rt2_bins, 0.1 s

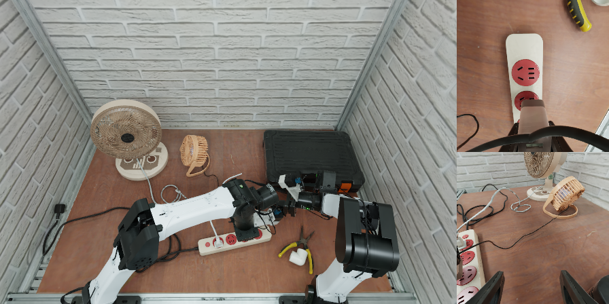R 321 -197 118, 30 92 -24, 95 -32 -2, 57. L 203 -111 88, 2 -11 -99, -98 -20 1, 26. Camera -110 -55 881, 63 0 -78, 0 -100 0

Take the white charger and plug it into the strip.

0 128 128 128 128 128 128 92 129 126 127 127 128 128 254
